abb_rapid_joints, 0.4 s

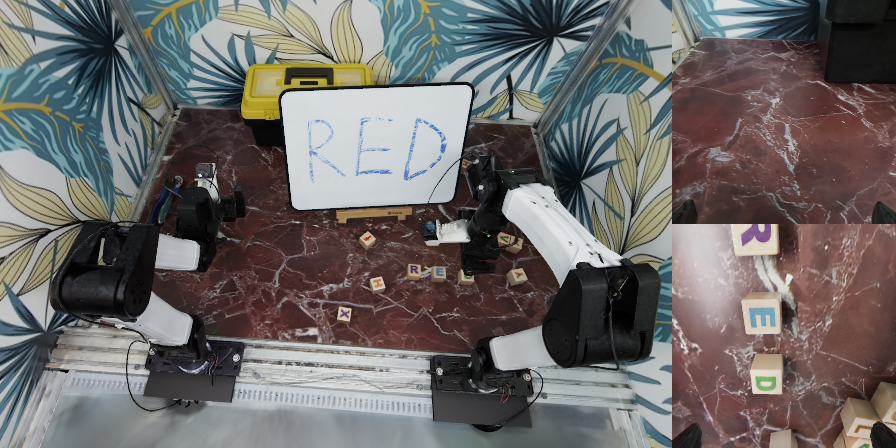R joints 9 84 62 -69 1 -79, 239 -271 108, -3 -2 -100, 100 -4 -2, 93. L joints 0 89 20 46 -7 -1, 381 318 85, 91 10 -39, 10 -99 -2, 93. Camera -116 2 841, 49 2 -87, 6 -100 1
T_ROB_R: MoveAbsJ [8.7,83.8,62.5,-68.7,1.0,-79.2], vmax, fine, tool0;
T_ROB_R: g_MoveTo 92.9;
T_ROB_L: MoveAbsJ [-0.1,88.7,19.7,46.4,-6.5,-1.3], vmax, fine, tool0;
T_ROB_L: g_MoveTo 93.4;

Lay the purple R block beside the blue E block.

T_ROB_R: MoveAbsJ [6.0,82.4,64.5,-71.0,0.6,-83.0], vmax, fine, tool0;
T_ROB_R: g_MoveTo 93.4;
